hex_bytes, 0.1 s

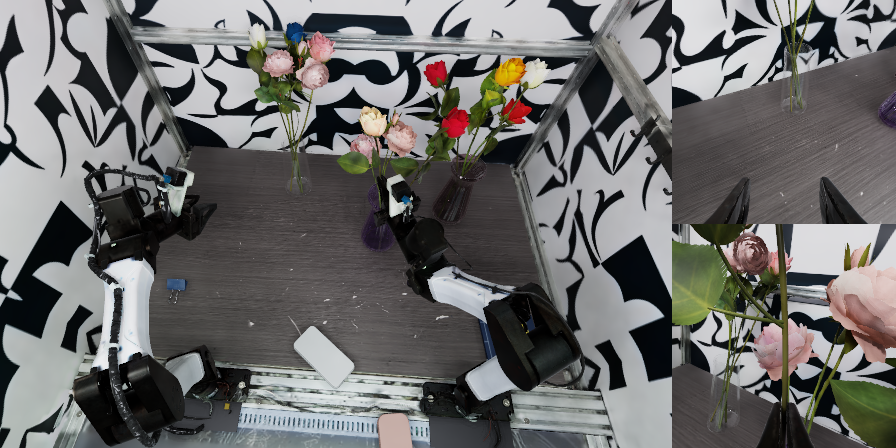R 109 638 523, -38 -20 90, 92 -16 35, 3. L -297 665 479, 44 42 79, 87 -1 -49, 46. Camera 928, 1 84 54, 100 -1 0

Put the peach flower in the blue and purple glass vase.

7F87F87FC800800800FFF8008008008008008007E5
